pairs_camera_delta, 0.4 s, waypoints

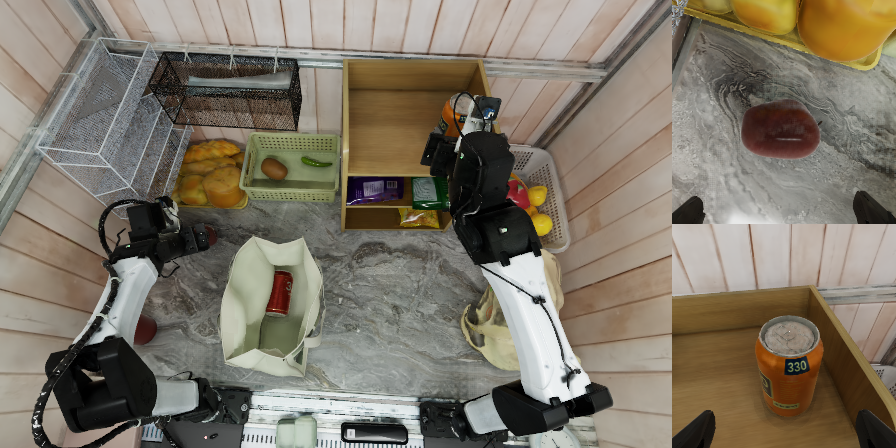R 232 -163 618, 18 -73 66, 98 17 -8, 87. L -388 42 873, -4 -8 100, 97 -25 2, 92. Camera 930, 0 -42 -91

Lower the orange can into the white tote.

R: position x=+19 y=-61 z=+55 rotation rx=-0.2 ry=+0.1 rz=+0.0 grip=+1 | L: position x=+0 y=+0 z=+0 rotation rx=+0.0 ry=+0.0 rz=-0.1 grip=+1
